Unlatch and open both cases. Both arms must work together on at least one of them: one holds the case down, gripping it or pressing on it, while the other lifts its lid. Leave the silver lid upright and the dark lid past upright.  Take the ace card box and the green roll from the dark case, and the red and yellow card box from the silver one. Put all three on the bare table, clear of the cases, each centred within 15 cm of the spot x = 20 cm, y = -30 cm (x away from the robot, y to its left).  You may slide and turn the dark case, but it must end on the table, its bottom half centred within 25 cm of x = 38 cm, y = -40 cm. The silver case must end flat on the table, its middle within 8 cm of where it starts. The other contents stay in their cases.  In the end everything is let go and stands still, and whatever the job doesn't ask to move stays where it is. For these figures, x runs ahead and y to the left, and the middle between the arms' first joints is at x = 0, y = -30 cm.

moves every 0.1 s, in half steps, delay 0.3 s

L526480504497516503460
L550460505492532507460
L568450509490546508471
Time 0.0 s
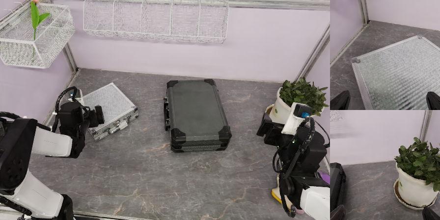C549 R591632357521515597597506478092 L423655387484537592598498518093

L579448513492554510491
L582476508485558513495
L584502500480560514500
L584506498480560514500
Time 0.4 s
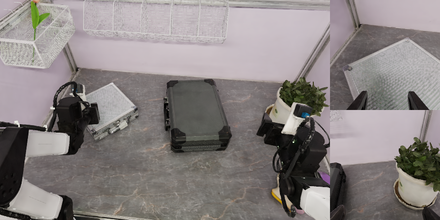C549 R591632357521515597597506478092 L429647389497537593600500503046

L584502500483560513500
L584502500485562513500
L582506500483562513500
L581510495483562513500
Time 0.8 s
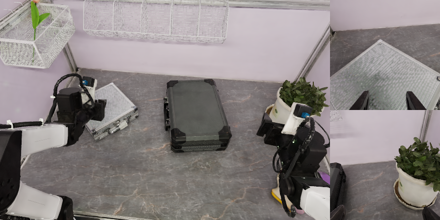C549 R591632357521515597597506478092 L440646390519544588597505476046

L581510495483562513500
L581508493483562513500
L580508491483562513500
L579508487483562513500
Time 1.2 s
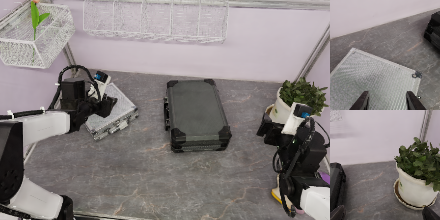C549 R591632357521515597597506478092 L451645392539551577586508450046

L577510484483562511500
L576512482483562511500
L574512482481562510500
L574510480481562510500
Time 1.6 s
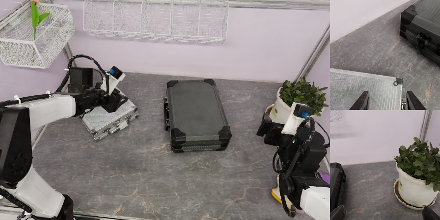C549 R591632357521515597597506478092 L462644394555557561569509428046

L573508477481562510500
L568510472479560510500
L558512470480554508500
L546514467480546506500
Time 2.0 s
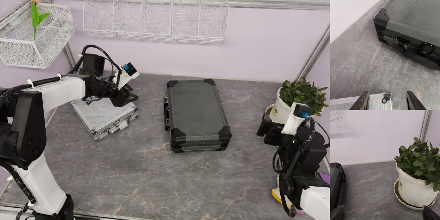C549 R591632357521515597597506478092 L473644396565564541546509412046

L529514463483532504500
L524512466483528502500
L523508470485526501500
L525504479485524501500
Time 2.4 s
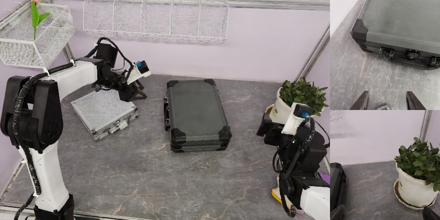C549 R591632357521515597597506478092 L481644397569569523526507404046

L526506477485524501500
L526506477485522501500
L524506477486522499500
L520506476486520499500
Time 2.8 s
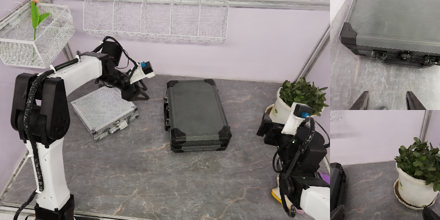C549 R591632357521515597597506478092 L484644396569571515517505402046

L513506476486514497500
L510506475488510497500
L507506477489508495500
L509504479489508495500
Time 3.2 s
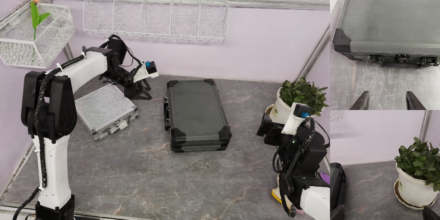C549 R591632357521515597597506478092 L486644396569572510510504401046

L508504481489506495500
L507502485491504496500
L507502489495504497500
L503500495
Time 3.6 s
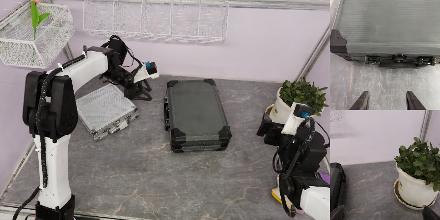C549 R591632357521515597597506478092 L486645395569572506508502400046

hold
hold
hold
hold
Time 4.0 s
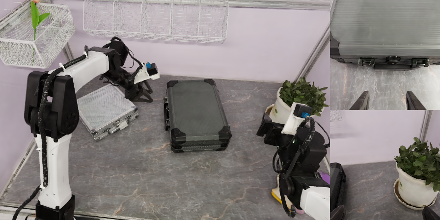C549 R591632357521515597597506478092 L487645393571571503506499400046

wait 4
L508518500500500516500
L518538494499500531500
L523556489499500543500
L520570482495498550500
L513572487495494552500
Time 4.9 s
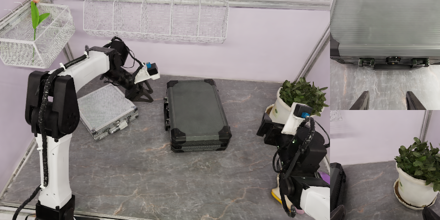C549 R591632357521515597597506478092 L489646394568573503505500400046

L506566493497492549500
L498550498499492541500
L500536500500490529500
L501524504500490520500
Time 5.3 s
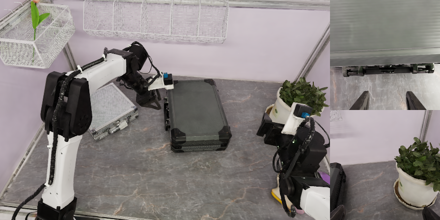C549 R591632357521515597597506478092 L496655390552585500501500400046

L505520505499490514500
L501516506499492512500
L504514501498494510500
L504512501498494508500
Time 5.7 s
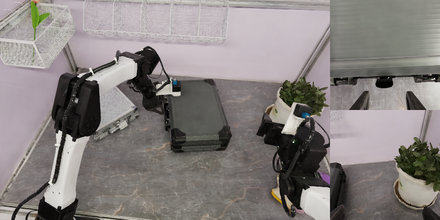C549 R591632357521515597597506478092 L498659390544590501502500400046

L506512501498494508500
L506514499500494508500
L508514502500494508500
L502510500501494506500
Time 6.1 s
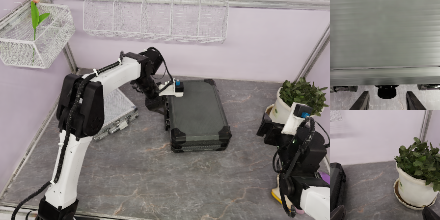C549 R591632357521515597597506478092 L500660391543590500502499400046

L499508504501494506500
L493506505501494506500
L493506505501494506500
L493506505501494506500
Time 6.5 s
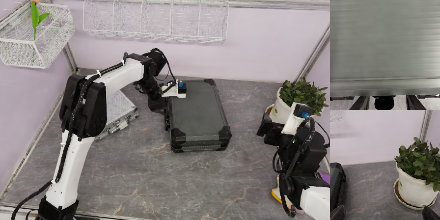C549 R591632357521515597597506478092 L502661390542591500502499400046

L493506505501494506500
L495506505501496504500
L495504503
hold
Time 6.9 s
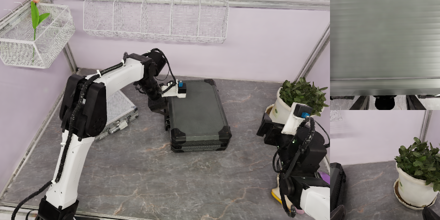C549 R591632357521515597597506478092 L502662390541591501503499400046

hold
hold
hold
L502500500500500500465
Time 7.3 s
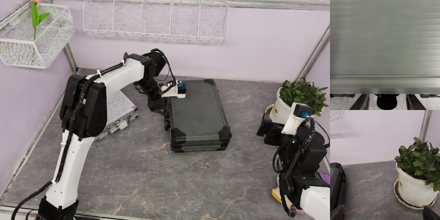C549 R591632357521515597597506478092 L501662391540592501505499400046

L502500500500500500464
L500500498500500500481
L501500496498500500487
L501500496498500500487
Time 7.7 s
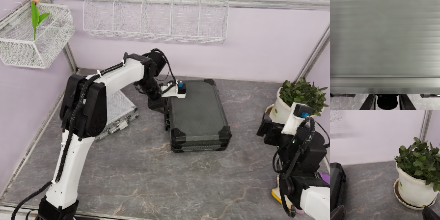C549 R591632357521515597597506478092 L501662391540592502505500400023

L501500496498500500487
L501500496
L501500496
L501500496
L501500496
L501500496
L501500496
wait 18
R500500500500500500468 L506500483492502490490
R500500500500500500468 L511500468486504480490
R500500500500500500482 L517502452480508471490
L522502437473510465490
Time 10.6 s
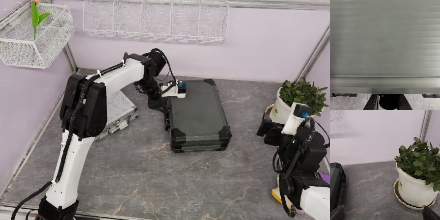C549 R591632357521515597597506478079 L501662391540592502505500400023

L530504431471508457490
L537504424469508448490
L539504416470504440490
L539502406471502438490
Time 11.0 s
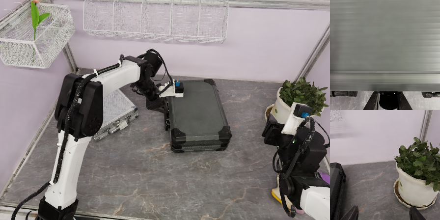C549 R591632357521515597597506478061 L501662391549587503505500400023

L541500398475500437490
L539498396477500436490
L538496394479504438490
L536496395483506439490
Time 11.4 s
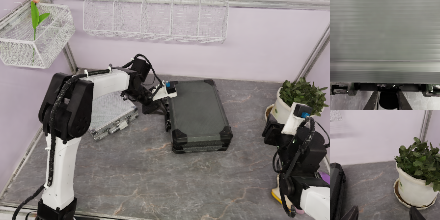C549 R591632357521515597597506478061 L500663388569572507510500400023

R474504488494498489500 L533492397486510442490
R446510476488498479500 L531492396488512444490
R450510475488498479500 L530488410487516456490
R454520469484502472500 L530486410490518461490
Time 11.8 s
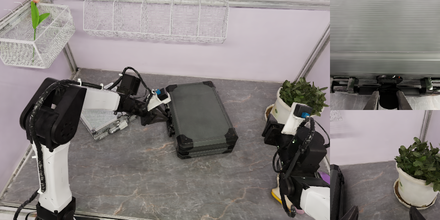C549 R591632357521515597597505478061 L501664381584553515518500402023

R461532465477508466500 L531486408493520459490
R466532470480506471500 L529484414493522466490
R465528466478508469500 L528482418498522465490
R467528464479510465500 L528480420502522462490
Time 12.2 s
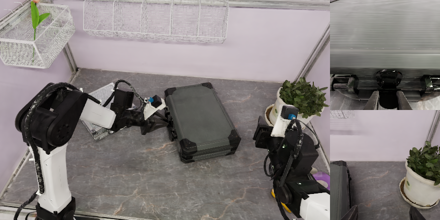C549 R579632353517516597599494484061 L501665377590539521523500403023

R468520470482508469500 L527482424502524466490
R466512470485508468500 L519474451508518463490
R466506468485512466500 L511470478516510463490
R469496475490508471500 L509470479513510468490
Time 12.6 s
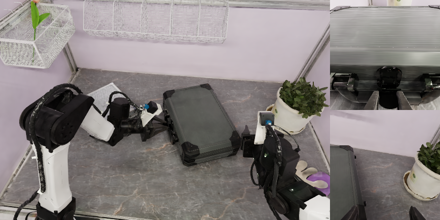C549 R568637348515523596597479490061 L501665373593527526527499404023

R465500474489510469500 L502490490510504474490
R468504470487512466500 L493512503505498479490
R469498475491510475500 L493512503504498482490
R469498473491510475500 L494524501497498495490
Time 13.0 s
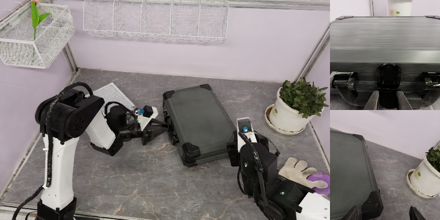C549 R561639344519528594593463492061 L501666373595516527527499404023

R472504469490512473500 L492540498488498508490
R456498468490508471500 L491532494482498516490
R456500466490508471500 L490522492476498525490
R471504467490510471500 L488498491474498533490
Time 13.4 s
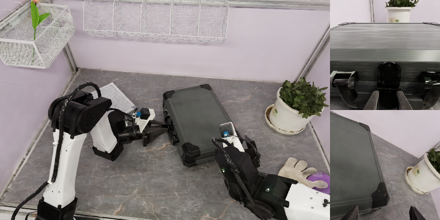C549 R552640340521532592587450497061 L501666373596508527527499404023

R474504468492508472500 L486476489472496535490
R474502468492508470500 L486456489474496533490
R471500467493506468500 L489438485479500530490
R463498465493504466500 L498416489486504528490
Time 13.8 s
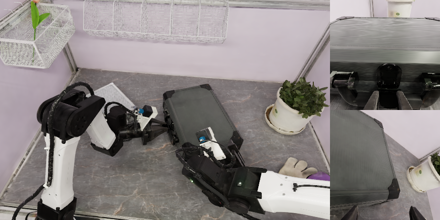C549 R541642335524536590580440503061 L501665373594523527528496404023

R461498463492502463500 L508394493492506525490
R482492471496502470500 L515372499497506522490
R506490483498504479500 L522352501502508519490
R523486491501504486500 L520364502508510508490
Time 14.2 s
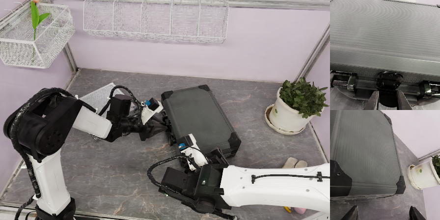C549 R531644331529539588571430508061 L500662372585547524533488406023

R517486496503502488500 L526356504511510507490
R511488498502500490500 L532346505511512507490
R507488497502500492500 L530356505515512499490
R504488499502500492500 L526370504516512491490
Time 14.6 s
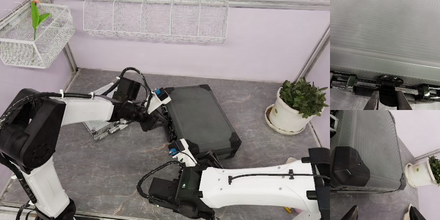C549 R530645329532539587568427508061 L501655372575563520535487407023

R502490500503500495500 L533380507520514484490
R502494500 L540370513525514481490
L549362519527516479490
L545372518528516475490
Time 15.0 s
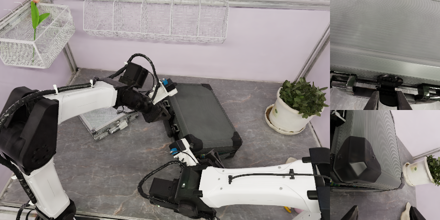C549 R531643328533538586566426507061 L502647372568571518536488408023

L547372521529516472490
L550372523531516470490
L552368524532516468490
L554366526534518467490
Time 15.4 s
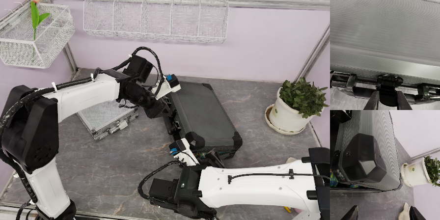C549 R531643328534537587565424507061 L504643373565574517537488408023

L556366527534518465490
L554370526534518465490
L556368527537518463490
L557366527537518463490
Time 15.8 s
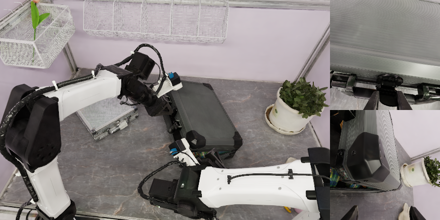C549 R531643328534536587565424506061 L505642373563576516536489408023

L557368527537518463490
L556368527537516463490
L557368527537518461490
L557370527537516461490
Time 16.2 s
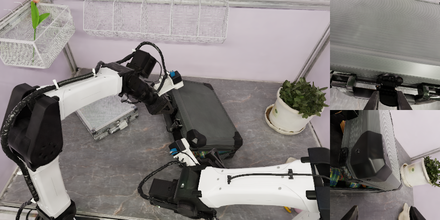C549 R531643328534536587565424506061 L505640373563576515536489407023

L556370527537516461490
L556370527539516462490
L556370527539516462490
L556370527537516461490
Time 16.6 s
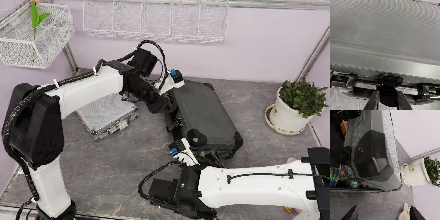C549 R531643329533536587565424506061 L505640374562577515536489407023

L556370527537516461490
L554376526537516461490
L546392525536516465490
L540408523536516469490
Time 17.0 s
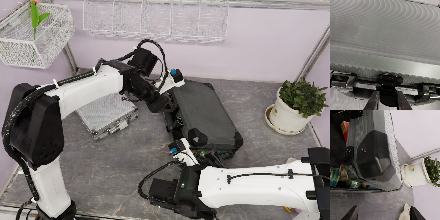C549 R531643329533536587565425506061 L506638374564576515536488407023

L534418522535514473490
L531426519532512476490
L525436518529510480490
L519448516526508485490
